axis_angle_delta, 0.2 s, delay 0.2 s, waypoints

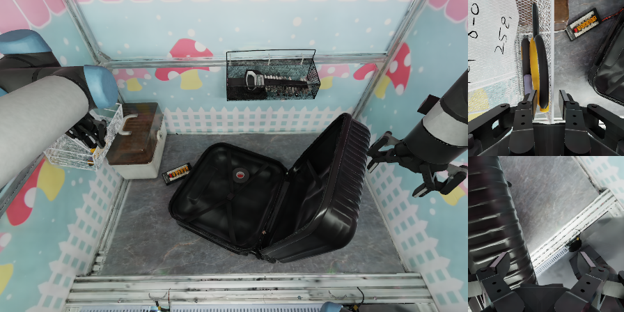R 330 -297 479, 2 0 -100, -67 -74 -1, 85. L 529 457 398, 0 1 -100, -5 -100 0, 29. Camera 82 46 880, 63 -1 -78, -2 -100 -1

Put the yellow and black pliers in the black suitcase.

left position: 0.0 0.0 -0.2; rotation: 0.60 0.48 -0.64 0.4; gripper: 2.8
